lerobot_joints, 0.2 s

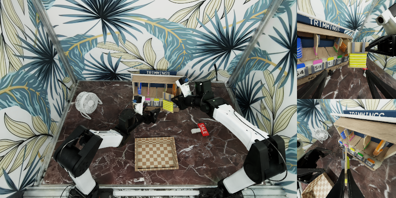R joints 18 91 73 -21 -25 1, 406 -92 221, 52 64 -56, 60 -75 -29, 4. L joints -33 98 41 52 10 -20, 385 19 178, 72 -69 -10, -62 -69 38, 87. Camera -115 58 879, 62 -2 -78, -1 -100 2
{"right_j1.pos": 18.4, "right_j2.pos": 90.5, "right_j3.pos": 73.5, "right_j4.pos": -21.4, "right_j5.pos": -25.2, "right_j6.pos": 1.4, "right_grip.pos": 4, "left_j1.pos": -33.3, "left_j2.pos": 97.7, "left_j3.pos": 40.8, "left_j4.pos": 52.3, "left_j5.pos": 10.0, "left_j6.pos": -19.6, "left_grip.pos": 98}

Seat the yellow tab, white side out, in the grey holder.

{"right_j1.pos": 11.5, "right_j2.pos": 86.6, "right_j3.pos": 71.4, "right_j4.pos": -25.3, "right_j5.pos": -32.7, "right_j6.pos": -4.3, "right_grip.pos": 0, "left_j1.pos": -36.5, "left_j2.pos": 98.4, "left_j3.pos": 43.9, "left_j4.pos": 47.4, "left_j5.pos": -2.5, "left_j6.pos": -16.6, "left_grip.pos": 99}
